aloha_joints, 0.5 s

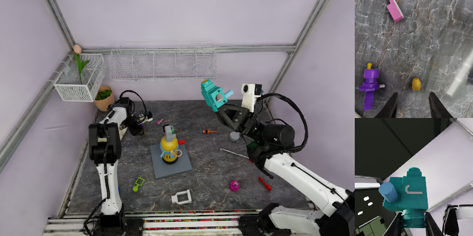R joints 30 70 55 64 -42 79, 217 -55 522, 10 82 57, 78 29 -56, 33. L joints 1 130 103 -52 17 61, 482 264 42, 18 -30 -94, -88 -48 -1, 40. Camera -110 67 878, 63 -2 -77, -2 -100 0
[0.015, 2.275, 1.799, -0.900, 0.293, 1.058, 0.44, 0.532, 1.220, 0.967, 1.109, -0.735, 1.381, 0.36]

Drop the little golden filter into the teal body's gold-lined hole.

[0.009, 2.306, 1.762, -0.842, 0.298, 1.051, 0.44, 0.532, 1.220, 0.967, 1.109, -0.735, 1.381, 0.00]
